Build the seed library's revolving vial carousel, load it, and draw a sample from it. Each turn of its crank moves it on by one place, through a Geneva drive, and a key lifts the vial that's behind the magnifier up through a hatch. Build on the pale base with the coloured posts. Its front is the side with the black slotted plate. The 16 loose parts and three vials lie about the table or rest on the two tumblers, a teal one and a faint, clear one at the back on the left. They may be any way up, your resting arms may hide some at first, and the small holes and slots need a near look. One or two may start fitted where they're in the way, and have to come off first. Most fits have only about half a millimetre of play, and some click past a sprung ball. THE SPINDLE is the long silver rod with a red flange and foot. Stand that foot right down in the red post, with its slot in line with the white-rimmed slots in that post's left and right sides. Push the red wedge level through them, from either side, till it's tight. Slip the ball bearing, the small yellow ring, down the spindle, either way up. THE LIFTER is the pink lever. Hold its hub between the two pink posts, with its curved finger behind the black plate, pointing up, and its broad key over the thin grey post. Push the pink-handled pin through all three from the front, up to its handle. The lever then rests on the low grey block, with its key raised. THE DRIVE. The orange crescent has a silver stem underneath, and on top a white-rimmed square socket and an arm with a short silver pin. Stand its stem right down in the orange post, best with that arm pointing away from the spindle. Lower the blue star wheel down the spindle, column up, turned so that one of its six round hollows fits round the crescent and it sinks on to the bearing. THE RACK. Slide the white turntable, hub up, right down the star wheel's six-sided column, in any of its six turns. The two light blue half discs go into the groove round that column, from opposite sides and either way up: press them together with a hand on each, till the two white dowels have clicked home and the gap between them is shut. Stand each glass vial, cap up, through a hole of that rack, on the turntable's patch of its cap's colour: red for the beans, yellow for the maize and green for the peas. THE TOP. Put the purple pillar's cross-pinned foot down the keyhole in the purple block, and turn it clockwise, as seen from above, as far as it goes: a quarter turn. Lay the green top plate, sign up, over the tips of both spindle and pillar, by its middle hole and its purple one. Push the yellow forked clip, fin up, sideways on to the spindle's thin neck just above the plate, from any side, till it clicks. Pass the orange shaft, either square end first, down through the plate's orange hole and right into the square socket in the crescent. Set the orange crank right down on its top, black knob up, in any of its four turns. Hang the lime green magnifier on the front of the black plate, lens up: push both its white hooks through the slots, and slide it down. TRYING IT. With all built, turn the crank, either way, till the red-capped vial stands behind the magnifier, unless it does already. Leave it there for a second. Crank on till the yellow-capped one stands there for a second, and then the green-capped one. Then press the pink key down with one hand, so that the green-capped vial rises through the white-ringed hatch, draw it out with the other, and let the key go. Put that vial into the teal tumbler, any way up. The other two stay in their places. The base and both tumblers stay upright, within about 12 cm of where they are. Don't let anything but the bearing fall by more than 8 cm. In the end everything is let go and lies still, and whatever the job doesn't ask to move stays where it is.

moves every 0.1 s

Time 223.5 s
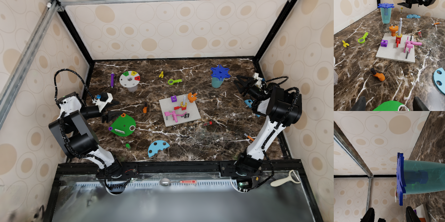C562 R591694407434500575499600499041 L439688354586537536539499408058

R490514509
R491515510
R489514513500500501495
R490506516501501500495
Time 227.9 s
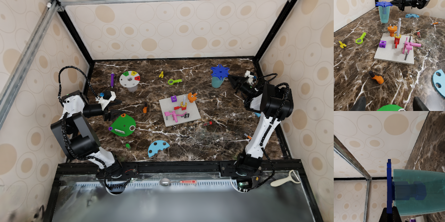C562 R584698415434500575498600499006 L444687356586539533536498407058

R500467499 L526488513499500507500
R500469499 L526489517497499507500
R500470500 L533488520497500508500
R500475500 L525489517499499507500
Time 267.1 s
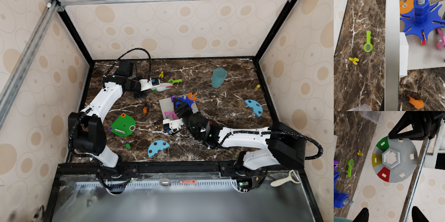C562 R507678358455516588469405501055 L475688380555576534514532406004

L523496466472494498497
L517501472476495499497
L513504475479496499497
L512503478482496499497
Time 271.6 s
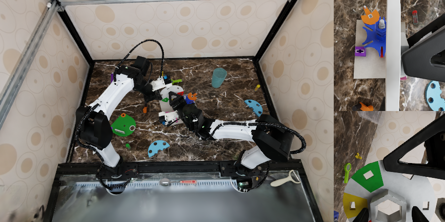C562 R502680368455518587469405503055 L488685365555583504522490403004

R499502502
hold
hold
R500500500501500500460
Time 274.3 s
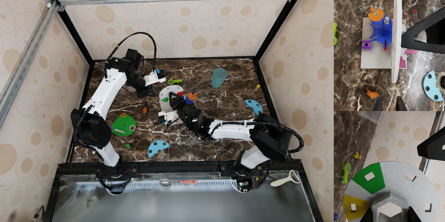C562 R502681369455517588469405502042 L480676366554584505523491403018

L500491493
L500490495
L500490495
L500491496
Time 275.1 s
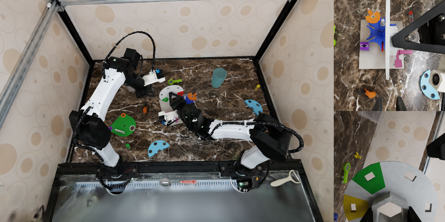C562 R502681369455517588469405502042 L480673364555583504521491403018

hold
hold
R508500505495504502490
R516500509490507504490
R524498514485511507490
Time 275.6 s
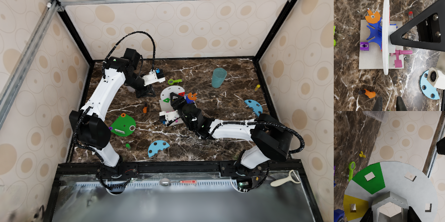C562 R505683370458522588469405509042 L480673364555583504521491403018

R529492518482514511490
R530489519481515513490
R530493517479515512490
R531499515478514511490
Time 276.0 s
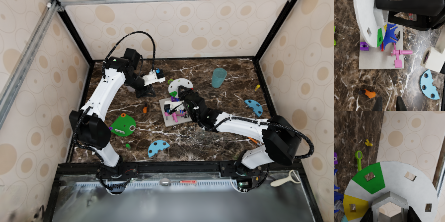C562 R514680377470533590483406529042 L480673364555583504521491403018

R530502514476514511490
R529503512476513511490
R528502511476513512490
R522504506476513512490
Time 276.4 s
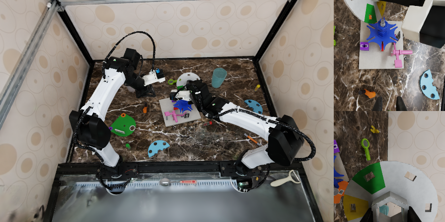C562 R524678383480547586499412548042 L480673364555583504521491403018

R516507502475513512490
R506511497475513512490
R502516494473513511490
R500519491473514510490
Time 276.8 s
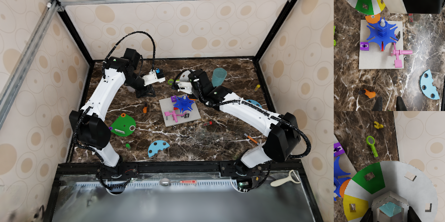C562 R526677384484561578517424563042 L480673364555583504521491403018

R500518490473514510490
R499516489473515510490
R499516487473516510490
R498516486472516510490
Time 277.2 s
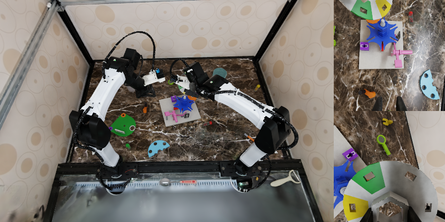C562 R524678384487575565535442574042 L480673364555583504521491403018

R498517484472516510490
R497517483472516509490
R496517481472516509490
R495516480472516509490
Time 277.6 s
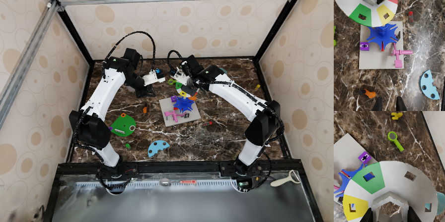C562 R521680383487585551551462577042 L480673364555583504521491403018

R496515480471516509490
R497515480471516510490
R498515480471516510490
R498519478473514508490
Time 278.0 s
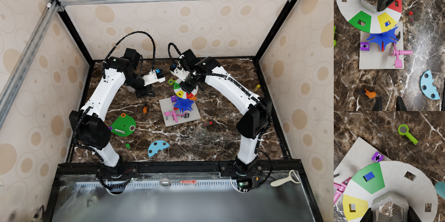C562 R519681381483592535566484573041 L480673364555583504521491403018

R497520479477511506490
R497519480481508504490
R499517484486504502490
R500515488489503501490
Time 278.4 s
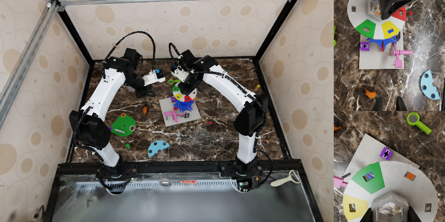C562 R517685379481595525572496569041 L480673364555583504521491403018

R501515490491501500490
R502518490492501499490
R502521491492500499490
R502519491493500499490
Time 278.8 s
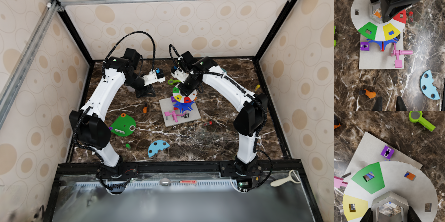C562 R518687378481595523572497569041 L480673364555583504521491403018

R501513492494500499490
R501509493494500500490
R502508492494500500490
R502508492494500499490
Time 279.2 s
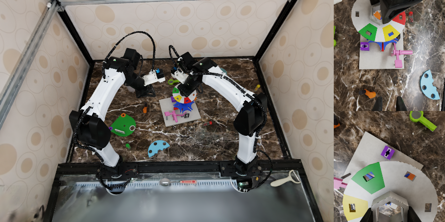C562 R517688378481595523572498569041 L480673364555583504521491403018

R502508492494500499490
R503508492494500499490
R503508493495500499490
R503507494496500498490
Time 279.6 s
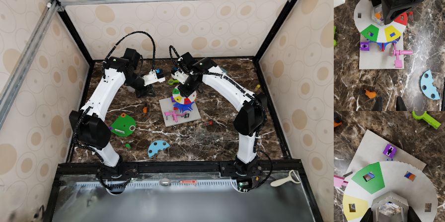C562 R517689377481596520572500569041 L480673364555583504521491403018

R502505496497500498490
R501503498
hold
R499497500
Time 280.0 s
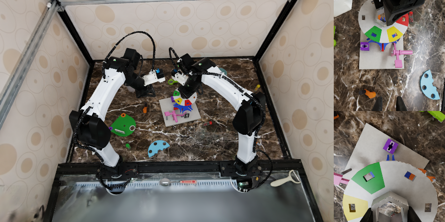C562 R518691376483597517573501569041 L480673364555583504521491403018

R499497501
R499497501
R499497501
R499497501
R499497501
R499497502
R499497502
R499497502
R499497502
R499497502
R500497501
hold
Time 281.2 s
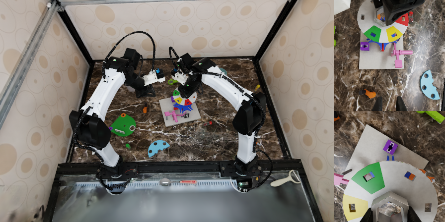C562 R518690376482597518573501569041 L480673364555583504521491403018

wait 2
R500505500
R501509501501500501490
R501512501
R502511499
R501507500
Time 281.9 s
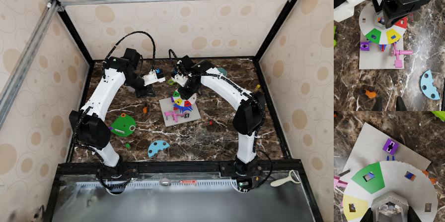C562 R518694376482597518573501569041 L480673364555583504521491403018

R501506501
R502507500502500502490
R502508499
R502503499
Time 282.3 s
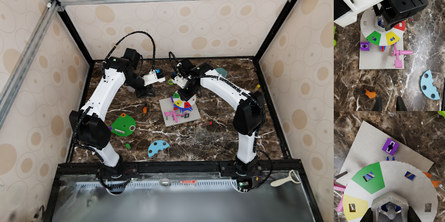C562 R518697376483597518573501569042 L480673364555583504521491403018

R501498500502500502490
R501495500
R502496499
R502496499
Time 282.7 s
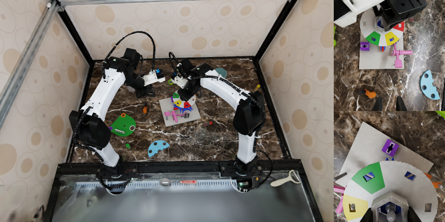C562 R518698377482597518573501569042 L480673364555583504521491403018

R502496499
R502496498
R501498498
hold
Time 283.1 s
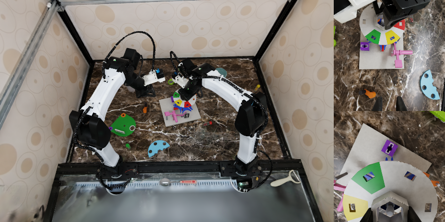C562 R518696376481596520573500568042 L480673364555583504521491403018

R500502499
R500502499
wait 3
R501502501
R501503502
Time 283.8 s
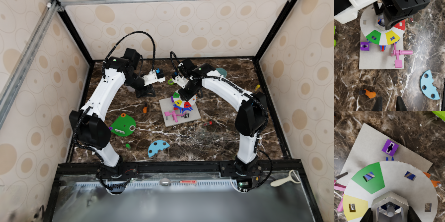C562 R518696376481596519573501569042 L480673364555583504521491403018

R501503501
R500502501
R500502500
hold
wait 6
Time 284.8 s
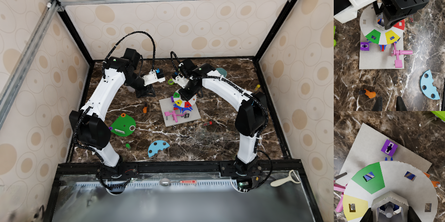C562 R518697377481596519573501569042 L480673364555583504521491403018

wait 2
R500503500
R500505500498500499490
R500506500
R500508500
R500511500
R500514500497500498490
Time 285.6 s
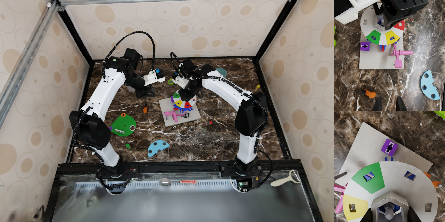C562 R519698376481596519573501569042 L480673364555583504521491403018

R500513500497500498490
R500514500
R500517500
R500518500
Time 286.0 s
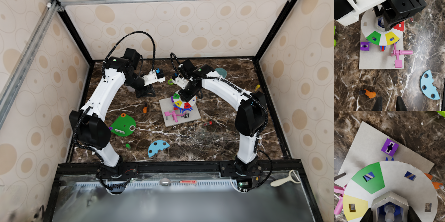C562 R518699376480596519573501569042 L480673364555583504521491403018

R500519500
R500519500498500498490
R500518500
R500518500
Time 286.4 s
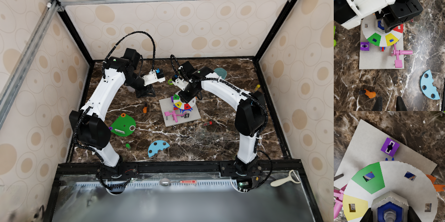C562 R518702376480596519573501569042 L480673364555583504521491403018

R500518500
R500518500
R500519500499500499490
R500519500
